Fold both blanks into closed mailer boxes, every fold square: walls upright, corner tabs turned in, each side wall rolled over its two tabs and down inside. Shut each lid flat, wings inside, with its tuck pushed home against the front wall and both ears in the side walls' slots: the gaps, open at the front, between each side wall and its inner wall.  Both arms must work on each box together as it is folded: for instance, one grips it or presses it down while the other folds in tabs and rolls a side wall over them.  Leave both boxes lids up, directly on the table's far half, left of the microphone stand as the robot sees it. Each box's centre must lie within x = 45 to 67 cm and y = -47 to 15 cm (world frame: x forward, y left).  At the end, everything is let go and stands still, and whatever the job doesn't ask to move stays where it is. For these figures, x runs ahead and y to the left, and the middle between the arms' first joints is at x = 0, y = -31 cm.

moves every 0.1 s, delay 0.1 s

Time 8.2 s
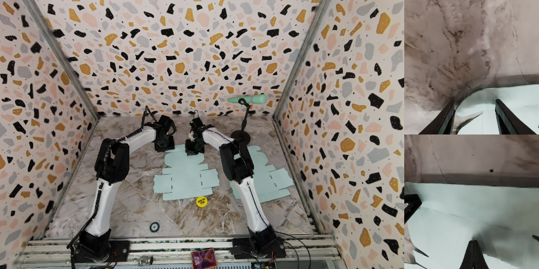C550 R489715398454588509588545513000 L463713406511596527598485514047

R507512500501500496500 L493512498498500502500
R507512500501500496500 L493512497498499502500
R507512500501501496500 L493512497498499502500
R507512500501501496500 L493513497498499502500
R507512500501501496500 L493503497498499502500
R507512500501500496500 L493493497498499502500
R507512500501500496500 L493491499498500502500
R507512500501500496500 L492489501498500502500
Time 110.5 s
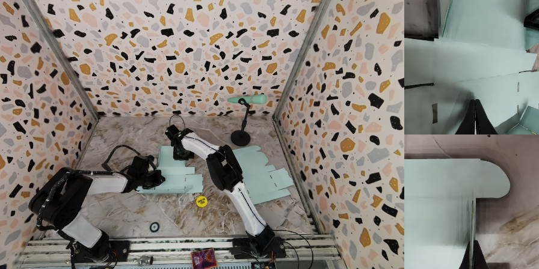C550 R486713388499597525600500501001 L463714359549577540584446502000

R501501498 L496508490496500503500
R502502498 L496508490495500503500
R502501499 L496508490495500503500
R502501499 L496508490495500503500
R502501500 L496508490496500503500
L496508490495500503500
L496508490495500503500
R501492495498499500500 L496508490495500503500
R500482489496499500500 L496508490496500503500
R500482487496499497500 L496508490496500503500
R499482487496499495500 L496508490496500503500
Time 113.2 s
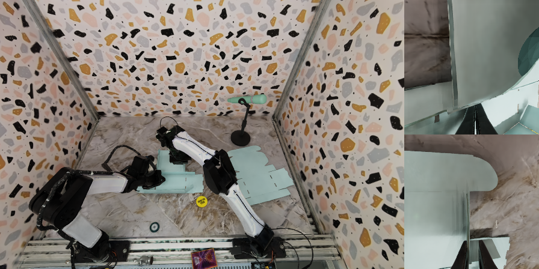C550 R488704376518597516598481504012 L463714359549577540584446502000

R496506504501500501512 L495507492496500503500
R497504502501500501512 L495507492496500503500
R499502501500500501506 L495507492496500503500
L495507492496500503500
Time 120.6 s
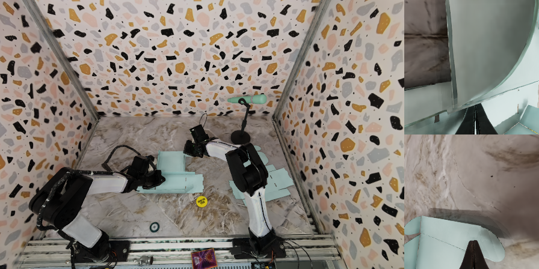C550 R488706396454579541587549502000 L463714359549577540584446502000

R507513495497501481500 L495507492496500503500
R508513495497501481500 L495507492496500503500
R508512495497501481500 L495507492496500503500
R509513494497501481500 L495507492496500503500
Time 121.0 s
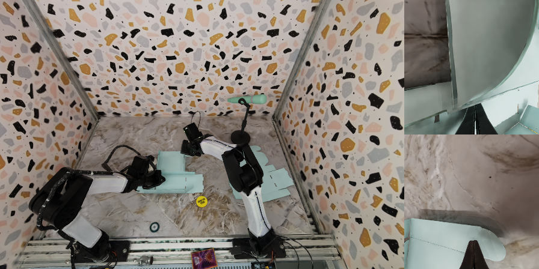C550 R487706396466585541593536502000 L463714359549577540584446502000

R509513494497501481500 L495507492496500503500
R509513494497501481500 L495507492496500503500
R509513494497501481500 L495507492496500503500
R510512494497501480500 L495507492496500503500
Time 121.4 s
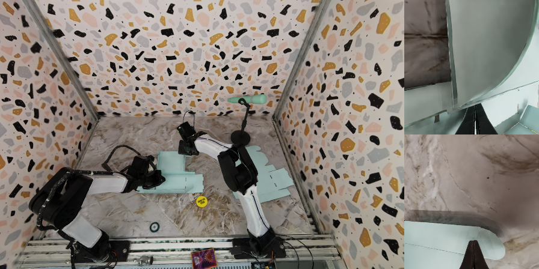C550 R487706396478588541597523502000 L463714359549577540584446502000

R511512493497502480500 L495507492496500503500
R511512493497502480500 L495507492496500503500
R512512493496502480500 L495507492496500503500
R513512493496502479500 L495507492496500503500
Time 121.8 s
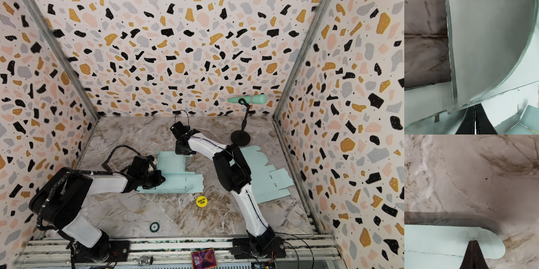C550 R486706397491590542600509502000 L463714359549577540584446502000

R513511493497502479500 L495507492496500503500
R514511491497501483500 L495507492496500503500
R515511491497501487500 L496507492496500503500
R515510492497501490500 L495507492496500503500
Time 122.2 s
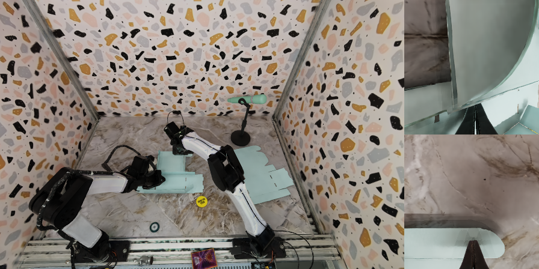C550 R486707396501591541600497503000 L463714359549577540584446502000

R513509495497502492500 L495507492496500503500
R510509496497501493514 L495507492496500503500
R510509497498501494512 L495507492496500503500
R508509496498501495509 L495507492496500503500
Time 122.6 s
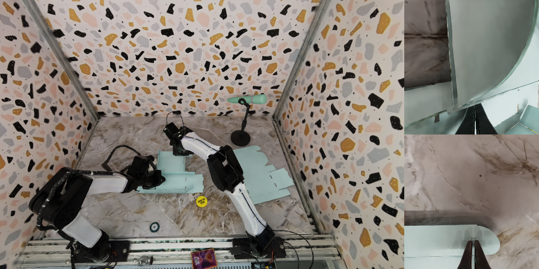C550 R487708395505591540600493502012 L463714359549577540584446502000

R506506496499501497500 L496507492496500503500
R504505497 L495507492496500503500
R503505497 L495507492496500503500
R502505498499501499512 L495507492496500503500
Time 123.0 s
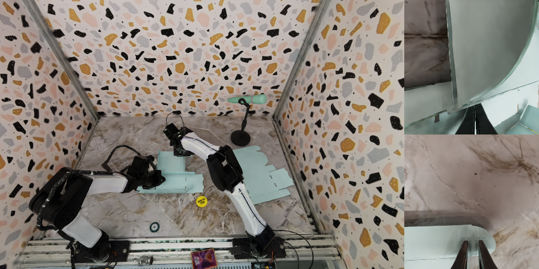C550 R489708395508591540600491502012 L463714359549577540584446502000

R501504498499500500512 L495507492496500503500
R500501500499500500506 L495507492496500503500
L495507492496500503500
L495507492496500503500
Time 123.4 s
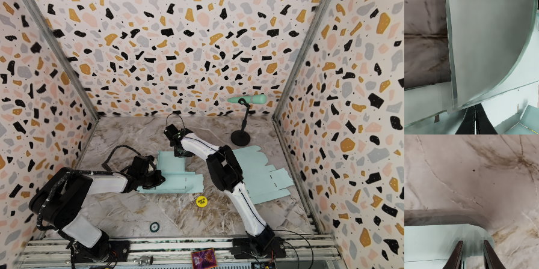C550 R490710394509592539599490502024 L463714359549577540584446502000

R498498500 L495507492496500503500
R498478501502500503500 L495507492496500503500
R498457501505500504500 L495507492496500503500
R498448502507500506500 L495507492496500503500
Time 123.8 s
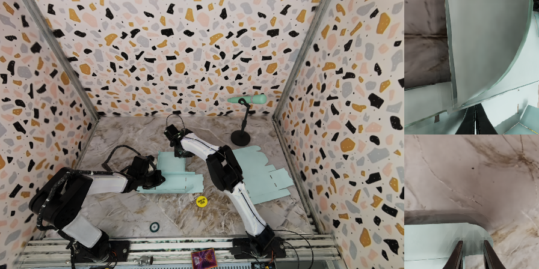C550 R490710394510592538599489502024 L463714359549577540584446502000

R497440503509500508500 L495507492496500503500
R501448499505500513500 L495507492496500503500
R505461494500499516500 L495507492496500503500
R509476488495498518493 L495507492496500503500
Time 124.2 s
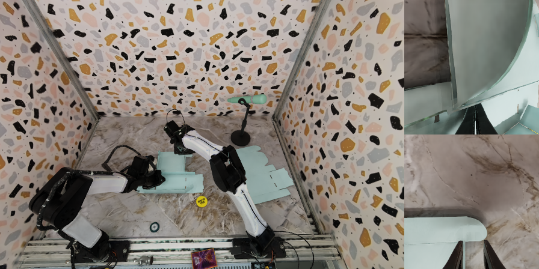C550 R490700392504592540600495502024 L463714359549577540584446502000

R511485489492499520493 L495507492496500503500
R508486490492498521492 L495507492496500503500
R503483490492497523500 L495507492496500503500
R502479484494496523494 L495507492496500503500
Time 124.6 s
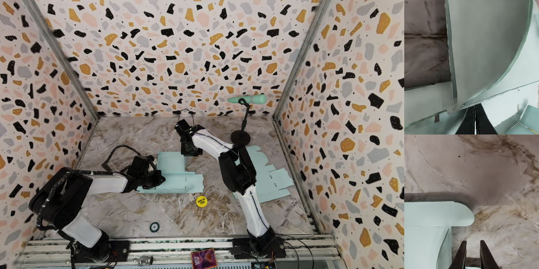C550 R497703388493596527600507500013 L463714359549577540584446502000

R502478479495496523500 L495507492496500503500
R498480470498496518489 L495507492496500503500
R491483466501497514491 L496507492496500503500
R487483475504497510500 L495507492496500503500
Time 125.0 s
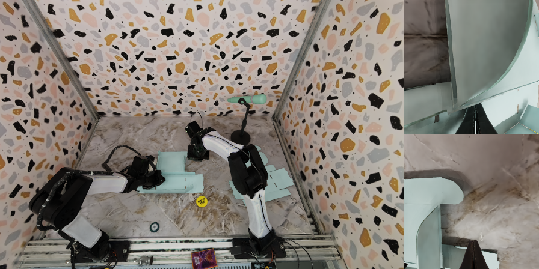C550 R502703378482597518598519499000 L463714359549577540584446502000

R484493489505498509500 L495507492496500503500
R483501502506499509500 L495507492496500503500
R486507506505500508500 L495507492496500503500
R487508506504500507500 L495507492496500503500
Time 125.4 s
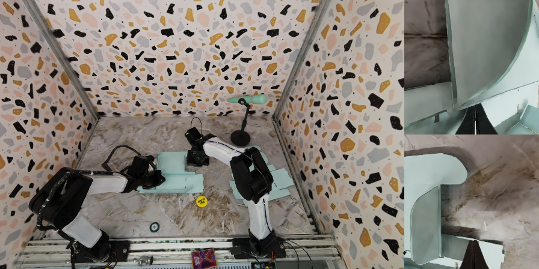C550 R499706374479596520598521501000 L463714359549577540584446502000

R488508507503500506500 L495507492496500503500
R489509505502500505500 L495507492496500503500
R490510502501499504500 L495507492496500503500
R491509499501499504500 L495507492496500503500
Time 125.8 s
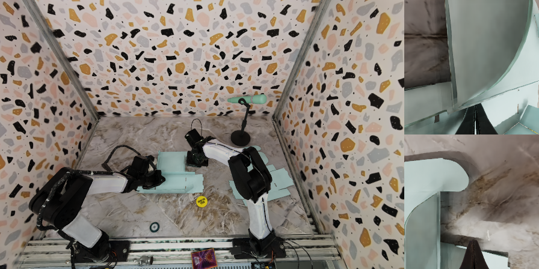C550 R498709376478595522597523500000 L463714359549577540584446502000

R491505499501499504500 L495507492496500503500
R491505498501499504500 L495507492496500503500
R491506499501499504500 L496507492496500503500
R491508498501499504500 L495507492496500503500
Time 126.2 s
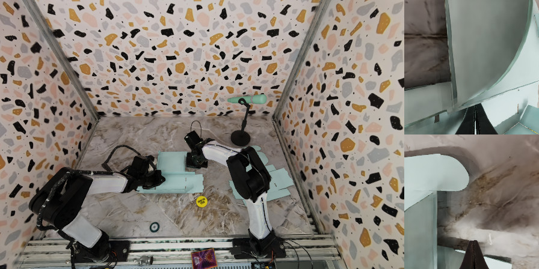C550 R497711375477595522597524501000 L463714359549577540584446502000

R492506498500499504500 L495507492496500503500
R492503499500499504500 L495507492496500503500
R493500500501499504500 L496507492496500503500
R493499500501500504500 L495507492496500503500
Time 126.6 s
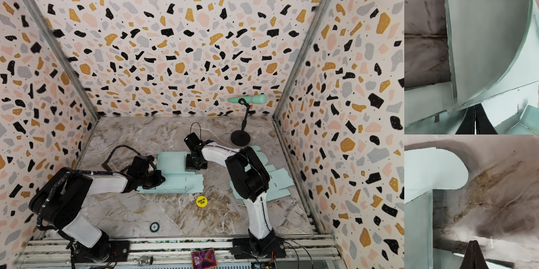C550 R497713375477595522597524501000 L463714359549577540584446502000

R493499500500500504500 L495507492496500503500
R493499499500499504500 L495507492496500503500
R494499500500499503500 L495507492496500503500
R496499500 L495507492496500503500
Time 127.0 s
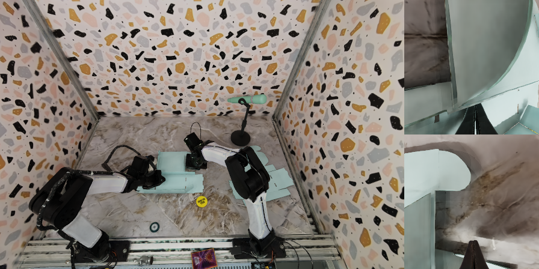C550 R496713375475594522597525501000 L463714359549577540584446502000

R498499500 L495507492496500503500
L495507492496500503500
L495507492496500503500
L495507492496500503500
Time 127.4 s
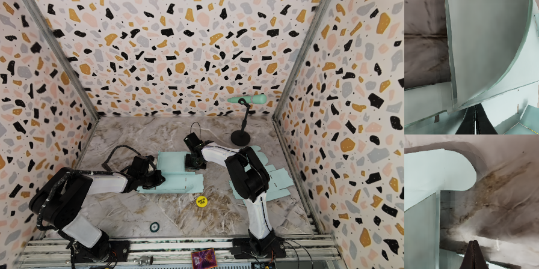C550 R495712375474594522596527501000 L463714359549577540584446502000

L495507492496500503500
R499500496 L495507492496500503500
R498501493 L495507492496500503500
R499500490 L495507492496500503500
R500497491 L495507492496500503500
R503489486 L495507492496500503500
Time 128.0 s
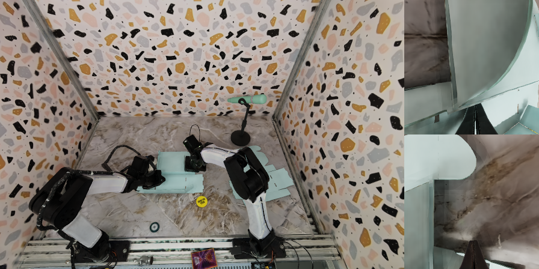C550 R495716371475595519597525501000 L463714359549577540584446502000

R506482480503501502500 L495507492496500503500
R500482475504501502500 L495507492496500503500
R494486474503500501500 L495507492496500503500
R486491484504501501500 L495507492496500503500
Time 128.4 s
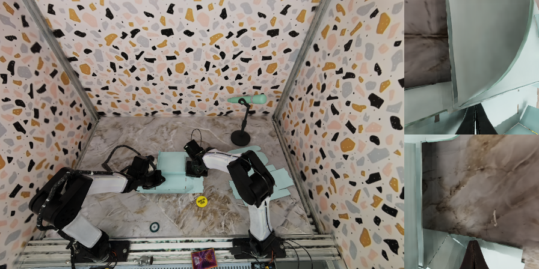C550 R496714363474595519597526502000 L463714359549577540584446502000

R483494491504502501500 L495507492496500503500
R486492500504502502500 L495507492496500503500
R489491504504503501500 L495507492496500503500
R495492507504503501500 L495507492496500503500
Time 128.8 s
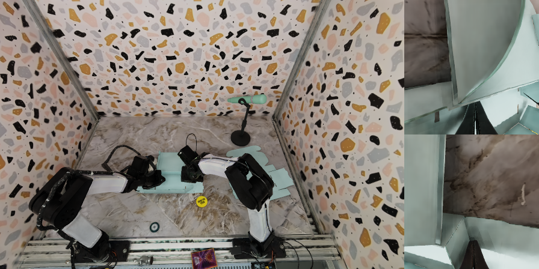C550 R491715358474595519596526503000 L463714359549577540584446502000

R497492508504502500500 L495507492496500503500
R497492508504501500500 L495507492496500503500
R498492508503501500500 L495507492496500503500
R507482502503501500500 L496507492497500503500
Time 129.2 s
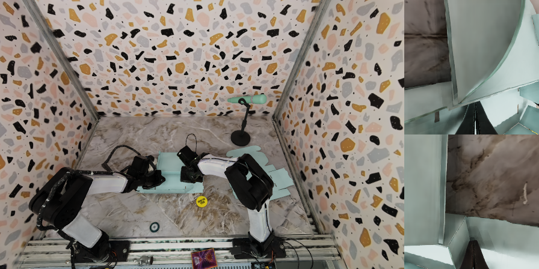C550 R491715359474595520596526502000 L463714359549577540584446502000

R516471498503501500500 L495507492496500503500
R521460494503501500500 L495507492496500503500
R525454491 L495507492496500503500
R528464492502501498514 L495507492496500503500
R532478491500500495510 L495507492496500503500
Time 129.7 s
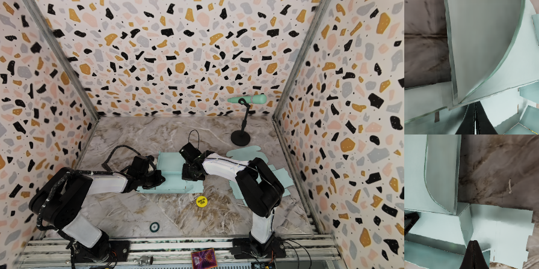C550 R494702357471593523596529502003 L463714359549577540584446502000

R533494491499500492527 L495507492496500503500
R534502492499499490518 L495507492496500503500
R530502494499499490530 L495507492496500503500
R526500495500499490520 L495507492496500503500
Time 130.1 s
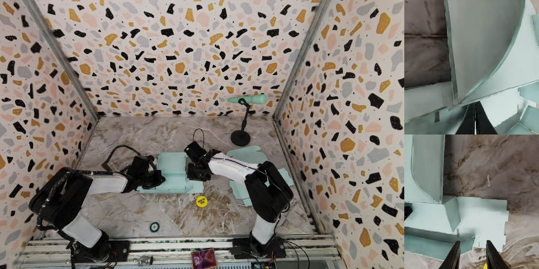C550 R502703355477595521597523501039 L463714359549577540584446502000

R519507497501500493511 L496507492496500503500
R515514498502500495500 L495507492496500503500
R512518499502500496500 L495507492496500503500
R508516503503500498500 L495507492496500503500
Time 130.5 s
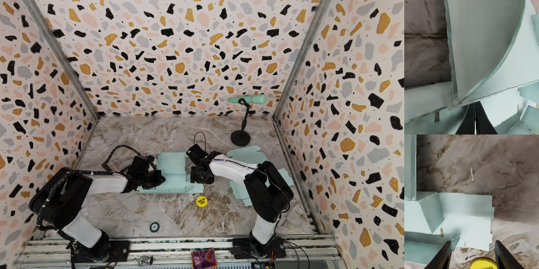C550 R506708353483596520598517501050 L463714359549577540584446502000

R504510506503499499500 L495507492496500503500
R503511505 L495507492496500503500
R503511504 L495507492496500503500
R504513503 L495507492496500503500
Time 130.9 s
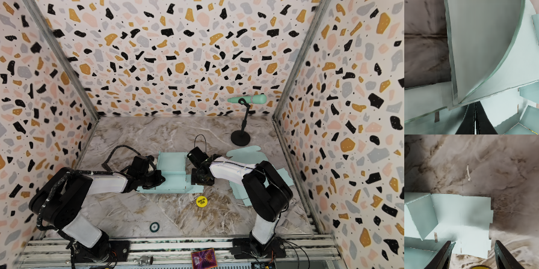C550 R505710353482596522598518502050 L463714359549577540584446502000

R505510502 L495507492496500503500
R505510502 L496507492496500503500
R505510502 L495507492496500503500
R505510502 L495507492496500503500
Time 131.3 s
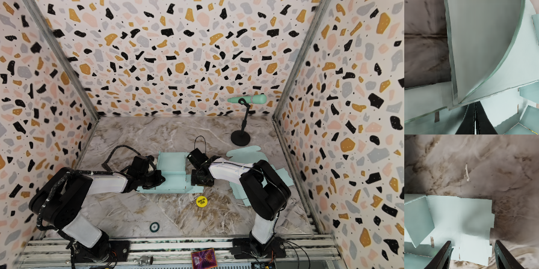C550 R505713354481596522598519502050 L463714359549577540584446502000

R506511502 L496507492496500503500
R505507502 L495507492496500503500
R505505502 L495507492496500503500
R505504501 L495507492496500503500
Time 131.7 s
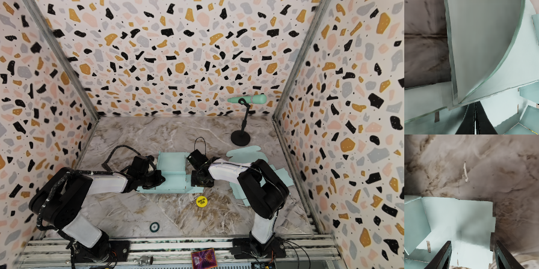C550 R505714354481596522598519502050 L463714359549577540584446502000

R506504501 L495507492496500503500
R506504501 L495507492496500503500
R506503501 L495507492496500503500
R505502501 L495507492496500503500
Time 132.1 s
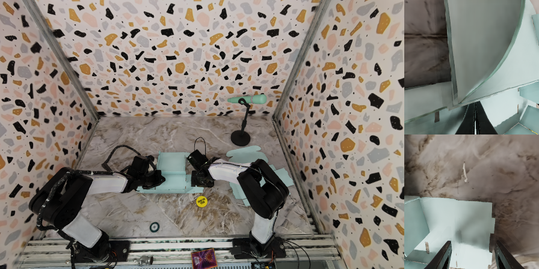C550 R506715354482596522598517503050 L463714359549577540584446502000

R504501501 L495507492497500503500
R503501500 L495507492496500503500
R502501500 L495507492496500503500
R502501500 L495507492496500503500
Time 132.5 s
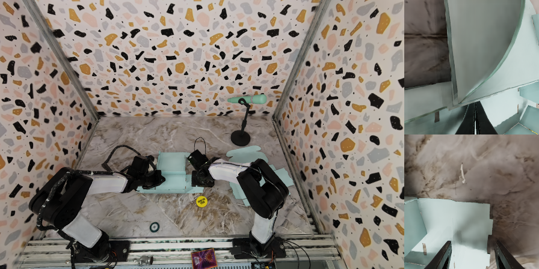C550 R506715354483596523599517503050 L463714359549577540584446502000

R502501500 L495507492496500503500
R502501499 L495507492496500503500
R502501499 L495507492496500503500
L495507492496500503500
L495507492496500503500
L495507492496500503500
L495507492496500503500
L495507492496500503500
R499502500 L495507492496500503500
R496502502500501500500 L495507492496500503500
R493502502 L495507492496500503500
R490502502 L495507492497500503500
R487502502 L495507492496500503500
R485502502 L495507492496500503500
R486501501 L495507492496500503500
R486500500 L495507492496500503500
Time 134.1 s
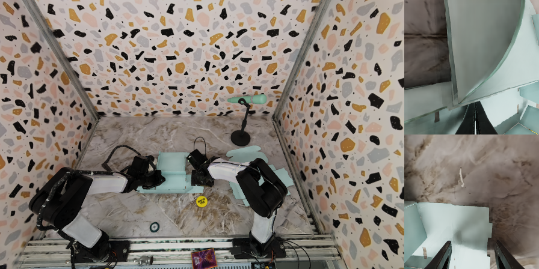C550 R506715355485596524599515501050 L463714359549577540584446502000

R487499500 L495507492496500503500
R487497499 L495507492496500503500
R487495499 L495507492496500503500
R487493499 L495507492496500503500
